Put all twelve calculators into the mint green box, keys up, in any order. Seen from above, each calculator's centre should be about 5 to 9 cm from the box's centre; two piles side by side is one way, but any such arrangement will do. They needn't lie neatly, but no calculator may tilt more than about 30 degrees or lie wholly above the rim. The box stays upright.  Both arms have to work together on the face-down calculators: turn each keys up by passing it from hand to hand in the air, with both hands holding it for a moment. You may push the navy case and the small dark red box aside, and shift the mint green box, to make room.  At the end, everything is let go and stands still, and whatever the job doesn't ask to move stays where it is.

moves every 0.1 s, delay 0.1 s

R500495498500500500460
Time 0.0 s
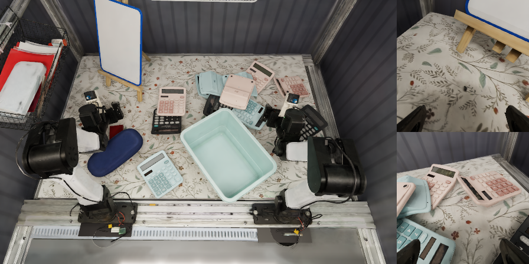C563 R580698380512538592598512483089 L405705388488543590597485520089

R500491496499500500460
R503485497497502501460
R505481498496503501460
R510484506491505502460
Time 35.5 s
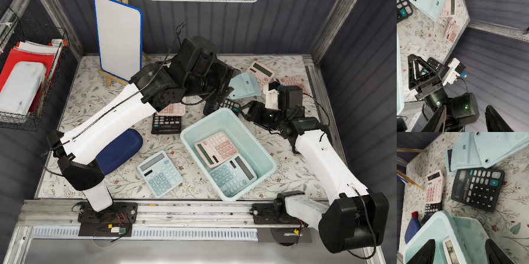C563 R543676362449562560574567495055 L526626355570552548529417547043

R531516566508532533500
R530518563508530532500
R531519562508529532500
R524517555509524527500
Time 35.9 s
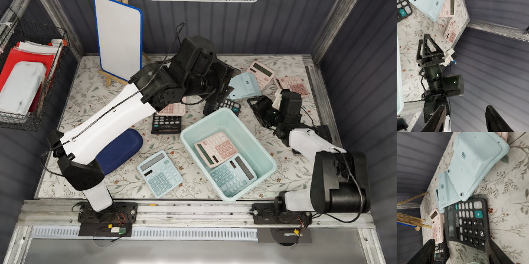C563 R552691379456550575547584472055 L526625355570552549529417547043

R520513549509521522500
R512501537510515514500
R509495529510510509500
R507486521510507504500
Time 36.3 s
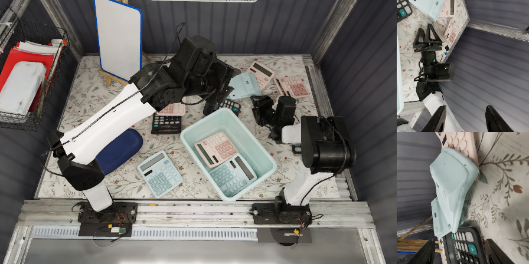C563 R556702390461542582524591465055 L526625355570552549529417547043

R506485516509505502500
R506487512507504501500
R506491510505503500500
R506494508503503500500
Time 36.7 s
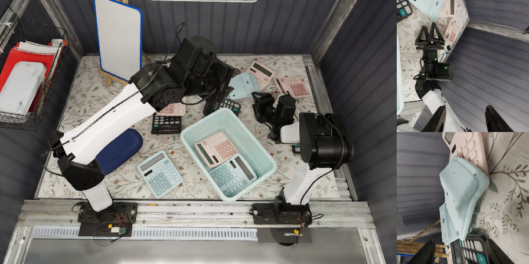C563 R557700393462536585520593470055 L526625355570552548529417547043

R505496507502502499500
R504497506
R503498504
R502500501
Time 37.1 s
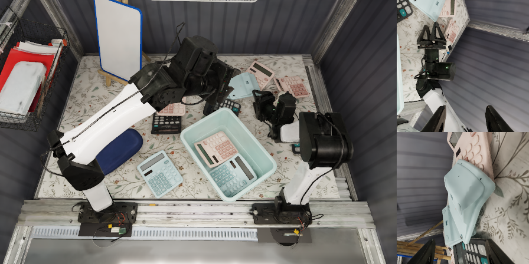C563 R557699394463534586520594471055 L526625355570552548529417547043

hold
hold
R495504506501499498500 L501505495498502502500
R490508512502498497500 L502509491496505504500
R486513523503497496500 L505524478490511509500
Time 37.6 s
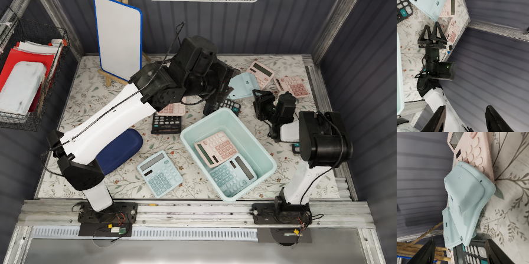C563 R558700396464534587520594471055 L526625355570553548530417547043

R483515529503497496500 L508540467484517514500
R482512530502498498500 L508549462479518516500
R483509528 L505552461477517515500
R488503517 L505543471482512511500
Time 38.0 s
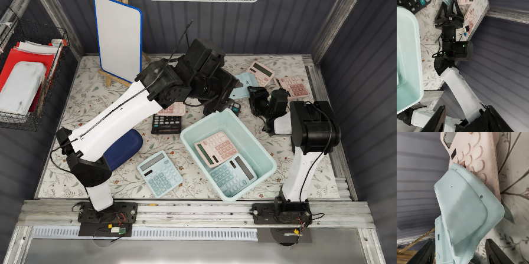C563 R554706406463534587523594473055 L528636347568568528547430553043

R492501507 L507532481488508506500
R500500500499501500500 L507519489493504503500
R504501498 L505514493496502502500
R503501498 L502512495497501502500
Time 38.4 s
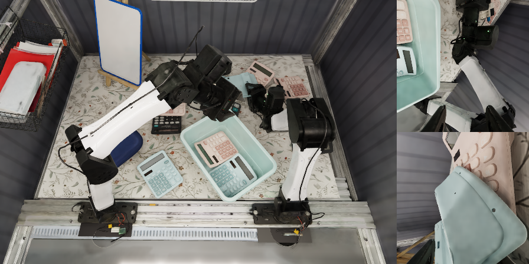C563 R553706409464533587523594474055 L529641343567572519553436556043

R501501498 L501511496497501502500
R499500497499500501460 L501510496497501502500
R500499498499500501460 L501509497497501502500
R500498498499500501463 L501509497498501502500
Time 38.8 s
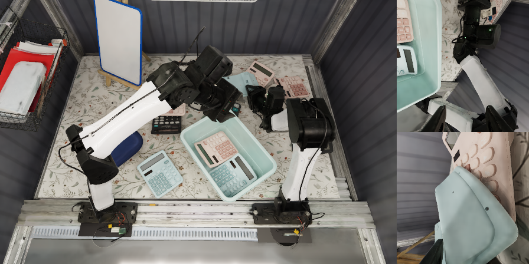C563 R553704409464531588523594476033 L529642343566572518554437556043

R498511492493499499472 L501508498
R498514490492499499473 L500506498
R498513490492499499474 L500502499
R498512490492499499474
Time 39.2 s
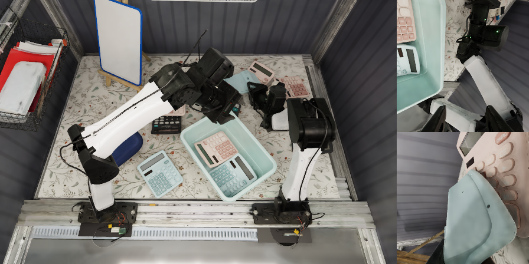C563 R554701411465527590521595479027 L530644342565574517555438556043

R498511490492499499490
R498506490492499499490
R498501490493499499490
R498489491496499499490
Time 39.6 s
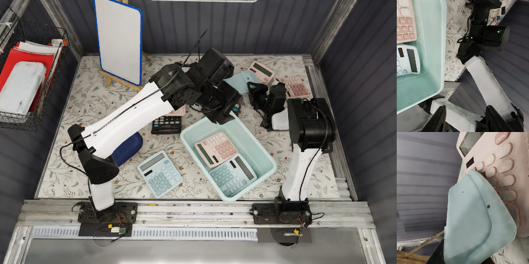C563 R554701410465528589522595478027 L530644342565574517555439557043

R498478491500499499490
R498465493508499499490
R498451494515499500490
R498438497523499500490
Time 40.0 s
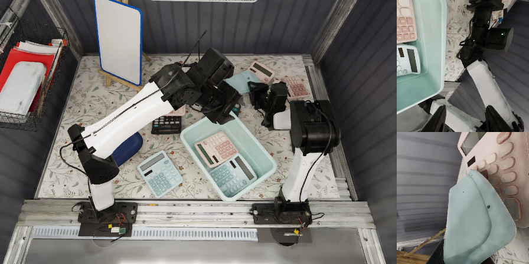C563 R554698409465530589522595477027 L530644342565574517555439557043

R498427498530499500490
R497419499534499500490
R497416497536499500490
R496416487532497492490
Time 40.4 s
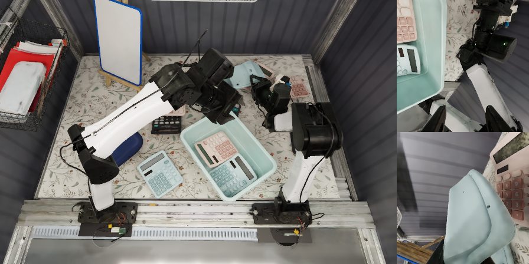C563 R554686410465513593522597495027 L530644342565574517555439557043

R495418476529496483490
R493428462527495471490
R491442455527494462490
R489467451524494456490
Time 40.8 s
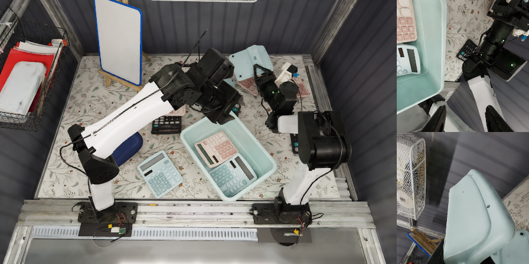C563 R554666404464494593537591520027 L530644342565574517555439557043

R489484451522494453490
R491492452521495451490
R492491452522495451490
R493490453523495451490
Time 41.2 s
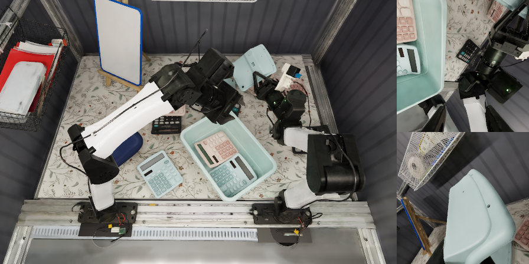C563 R552661390457494590570561537027 L530644342565574517555439557043

R493492453523494450490
R495498454522494450490
R495503454520494450490
R495508456520494451490
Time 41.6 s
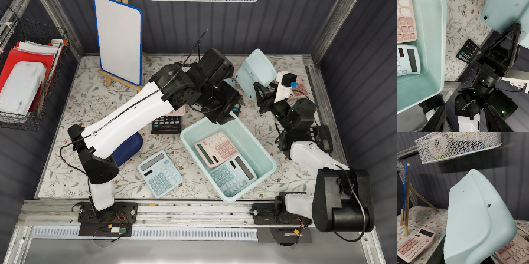C563 R551656377452496588587513548027 L530644342565574517555439557043

R495511456519494451490
R496514458519494452490
R497515459519495452490
R498516461519495452490
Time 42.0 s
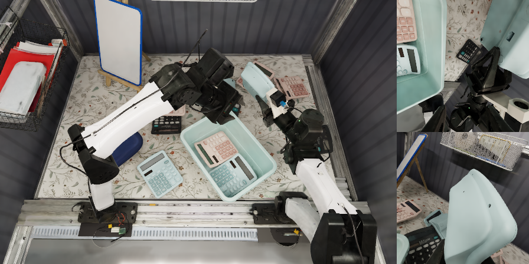C563 R552655364450501586580462547027 L530644342565574517555439557043

R498518462519495452490
R499520464519495453490
R499521465518495454490
R498521470516495459490
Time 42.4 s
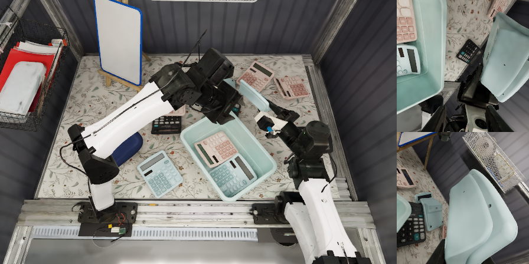C563 R552655353450505587551421534026 L530644342565574517555439557043

R498519474514495463490
R498519482509496472490
R499517486506496479490
R498514491503497488490
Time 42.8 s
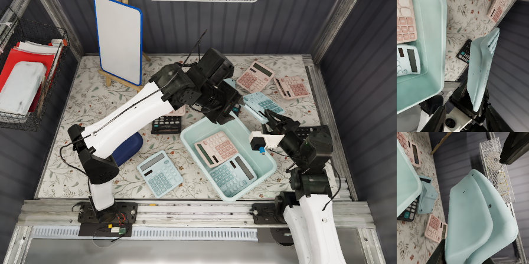C563 R552657346451509586519404521026 L530644342565574517555439557043

R498510493501498493490
R497507495500497497490
R497504495
R497502496
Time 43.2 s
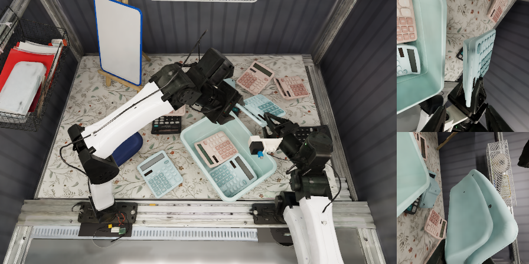C563 R553659346451512586511403520026 L530644342565574517555439557043

R496502495
R496502496
R497502497
R498501498
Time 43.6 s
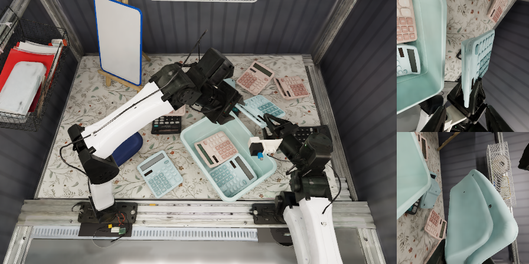C563 R553660345450512586510403520026 L530644342565574517555439557043

hold
hold
hold
hold
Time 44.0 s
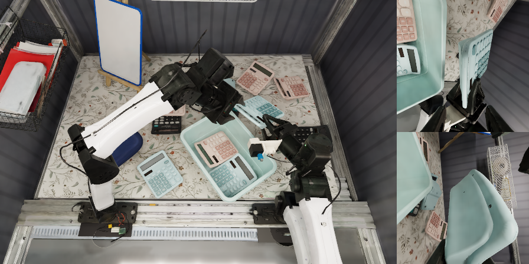C563 R552660344449512585510403520026 L530644342565574516555439556043

hold
L499505508498501499500
L498509515497501498500
L506519518494504496500
L514527520493506494500
L527531509494506495500
L535532499496505497500
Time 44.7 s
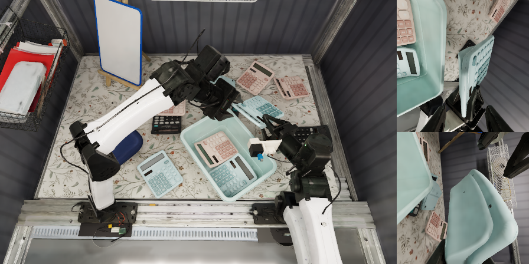C563 R552660344449512585510403520026 L530648347567573512555440558043

L534524498498503497500
L531519498499502497500
L520512503498500497500
L512509505
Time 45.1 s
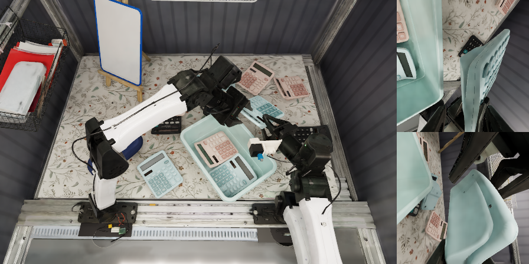C563 R552660344449512585510403520026 L538656345568573508557440556043

L507504503498500498500
L505500501498501497500
L505500501498501498500
L504501502
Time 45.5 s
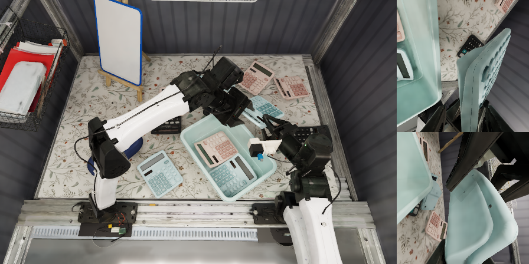C563 R552660344449512585510403520026 L539656345569572507557440556043

L504501502
L504501502
L504501502498500499460
L503501503498500499460
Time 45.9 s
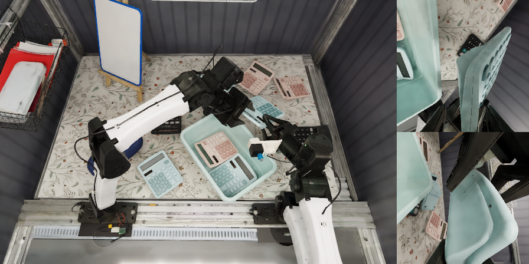C563 R552660344449512585510403520026 L540656345569572507557440556033

L503501502499500499478
L503502500498500499486
L502501500499500499486
L502501501499500499486
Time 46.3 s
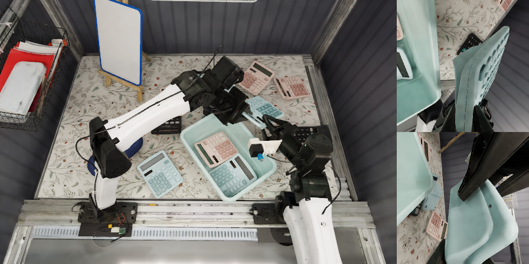C563 R552660344449513585510403521026 L540656345570572506557440556016

R500497501 L502500500
R500496501 L502498500
R500495501 L502497500
R500494501 L501496501
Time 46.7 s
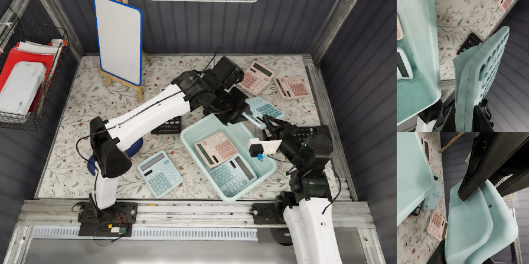C563 R552661344449513585510403521026 L540657345570571506557440556016

R500493500 L501495501
R499492500 L500495501
R499491500502500500522 L500494500
R499491500502500500522 L500493500
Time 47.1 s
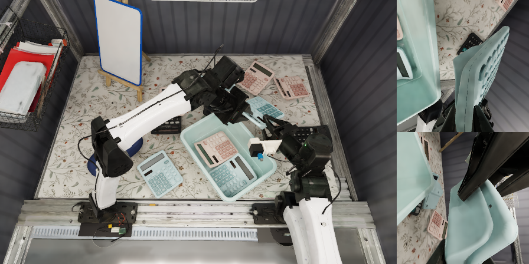C563 R552661345450513585511403521028 L540657345570572505557440556016

R503490495502500500519 L500492500
R506494490 L499489501
R510495480 L498489501
R512497473498498500500 L497492501
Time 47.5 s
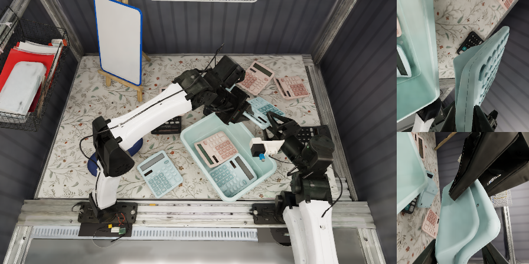C563 R554657343452509587511402517047 L541656345570571504557441558016

R510500469496496500500 L497495501
R505503468495493500500 L496496502
R496508475488492510500 L489496504503497501490
R489515481481492520500 L484495506504496500490
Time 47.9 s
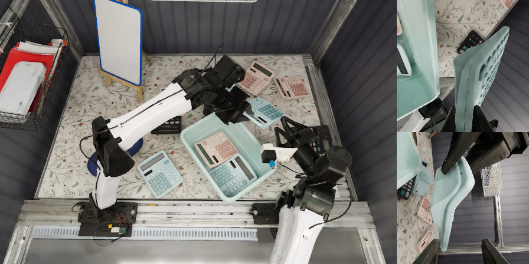C563 R563654337459508591510401513047 L541656345570572504557442558016

R485518486476493529500 L470495506504494500490
R490516490473497533500 L455490509506492499490
R495515492470501537500 L437480512509489497490
R497516494467504540500 L426474513512487497490
